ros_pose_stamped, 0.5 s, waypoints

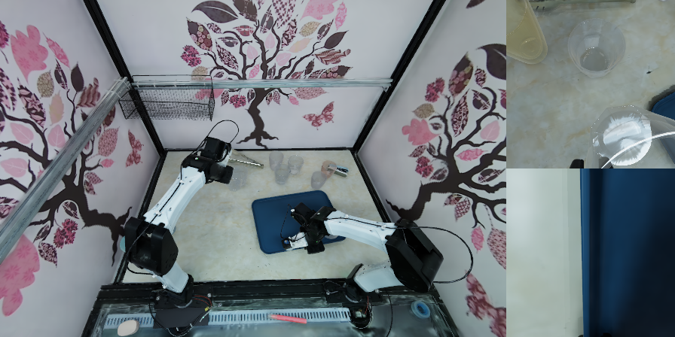R 164 -169 28, 1 0 -100, 99 15 1, 7. L 392 165 222, 52 -19 -83, -34 -94 0, 8. Camera -132 69 878, 64 -2 -76, -3 -100 1
right_pose: {position: {x: 0.1640, y: -0.1690, z: 0.0281}, orientation: {x: 0.651, y: 0.759, z: 0.001, w: 0.004}}
right_gripper: {position: 0.0071}
left_pose: {position: {x: 0.3924, y: 0.1645, z: 0.2218}, orientation: {x: 0.942, y: -0.167, z: 0.287, w: 0.050}}
left_gripper: {position: 0.0085}

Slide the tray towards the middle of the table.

right_pose: {position: {x: 0.1531, y: -0.0136, z: 0.0280}, orientation: {x: 0.701, y: 0.713, z: -0.009, w: 0.003}}
right_gripper: {position: 0.0000}
left_pose: {position: {x: 0.3925, y: 0.1644, z: 0.2219}, orientation: {x: 0.942, y: -0.167, z: 0.286, w: 0.050}}
left_gripper: {position: 0.0000}
